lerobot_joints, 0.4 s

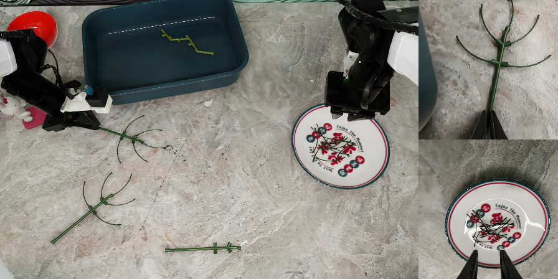R joints 9 111 89 -64 1 18, 372 -246 101, 7 -3 -100, -17 -99 1, 27. L joints 6 130 91 -59 31 105, 396 255 14, -5 -54 -84, -99 12 -1, 7. Camera 6 -7 716, 45 2 -89, 1 -100 -1
{"right_j1.pos": 8.7, "right_j2.pos": 110.9, "right_j3.pos": 88.6, "right_j4.pos": -64.3, "right_j5.pos": 1.4, "right_j6.pos": 18.1, "right_grip.pos": 29, "left_j1.pos": 6.3, "left_j2.pos": 129.6, "left_j3.pos": 90.9, "left_j4.pos": -58.6, "left_j5.pos": 31.1, "left_j6.pos": 104.6, "left_grip.pos": 7}

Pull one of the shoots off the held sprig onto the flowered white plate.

{"right_j1.pos": 8.7, "right_j2.pos": 110.9, "right_j3.pos": 88.6, "right_j4.pos": -64.1, "right_j5.pos": 1.4, "right_j6.pos": 17.9, "right_grip.pos": 28, "left_j1.pos": 6.1, "left_j2.pos": 127.7, "left_j3.pos": 89.9, "left_j4.pos": -60.6, "left_j5.pos": 30.2, "left_j6.pos": 104.7, "left_grip.pos": 0}
